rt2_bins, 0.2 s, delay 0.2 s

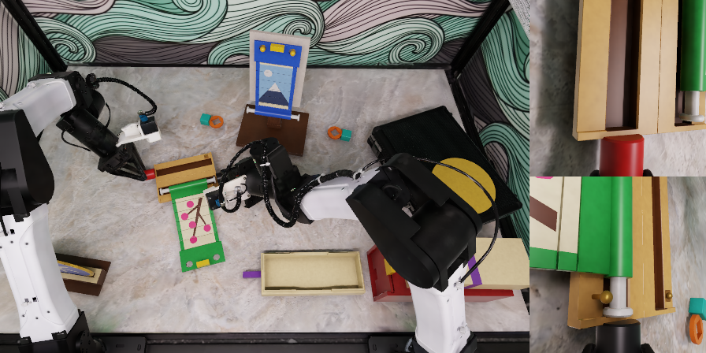R 370 74 29, 41 72 -56, 65 20 73, 25. L 377 271 32, -26 -55 -80, -84 -28 46, 24. Camera 11 -5 708, 47 -1 -88, 0 -100 1

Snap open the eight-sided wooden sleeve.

0 128 128 128 127 129 128 151 129 128 129 128 127 127 149
